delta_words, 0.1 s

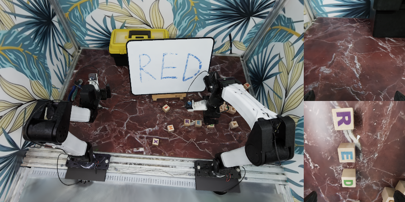R 273 740 336, 1 100 -3, 11 3 99, 93. L -285 756 516, -4 39 92, 100 2 4, 93. Camera 841, 1 87 49, 100 -1 0

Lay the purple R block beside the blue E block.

R right 15 up 16 away 1 tipaway 1 ccw 2 open 1 L right 0
